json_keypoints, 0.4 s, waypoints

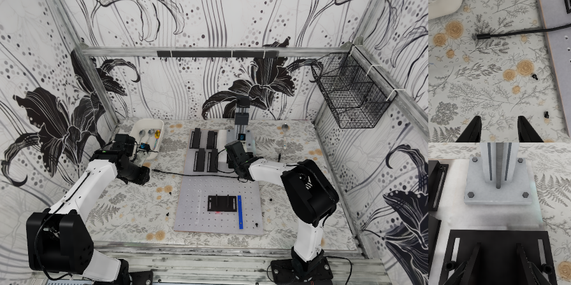R 444 -157 88, 75 -13 -65, -16 -99 2, 52. L 334 249 146, 32 -12 -94, -38 -93 -1, 38. Camera -128 -11 869, 65 -3 -76, -7 -100 -2
{"right": {"points": [353.5, -141.2, 166.0, 449.3, -121.1, 87.7, 437.9, -192.6, 88.9]}, "left": {"points": [295.9, 263.5, 258.4, 323.3, 222.2, 145.4, 345.0, 276.0, 145.9]}}

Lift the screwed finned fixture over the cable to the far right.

{"right": {"points": [394.1, -147.8, 149.5, 491.2, -123.8, 75.2, 483.5, -190.3, 73.8]}, "left": {"points": [295.7, 263.5, 258.5, 323.1, 222.0, 145.5, 345.0, 276.0, 146.0]}}
